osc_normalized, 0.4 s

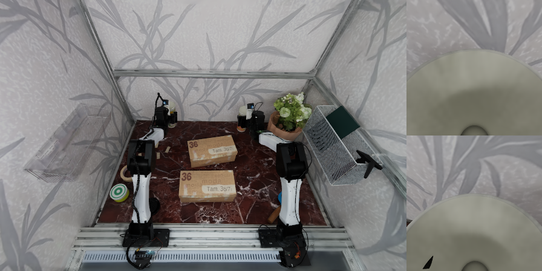R 638 -209 165, 94 15 -31, 16 -99 1, 77. L 673 271 159, 95 -5 -31, -6 -100 -1, 77. Camera -139 61 879, 65 -1 -76, 0 -100 1

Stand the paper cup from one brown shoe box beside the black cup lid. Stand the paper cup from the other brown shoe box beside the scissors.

[0.001, 0.002, -0.050, -0.002, -0.007, -0.001, -0.59, -0.003, -0.002, -0.081, -0.003, -0.001, -0.001, -0.60]
